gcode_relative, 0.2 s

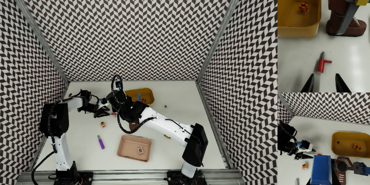R 339 51 284, 80 27 -54, 27 -96 -7, 12. L 397 163 55, 8 -81 -58, -99 -14 6, 35. Camera -114 -56 892, 63 0 -77, -1 -100 -1

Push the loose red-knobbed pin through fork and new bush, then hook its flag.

T1 G91 G1 X0.8 Y0.4 Z-4.2 A0.1 B-0.1 C-0.1 S0.0
T2 G91 G1 X3.8 Y-2.2 Z-2.8 A0.4 B-1.1 C-2.2 S35.4
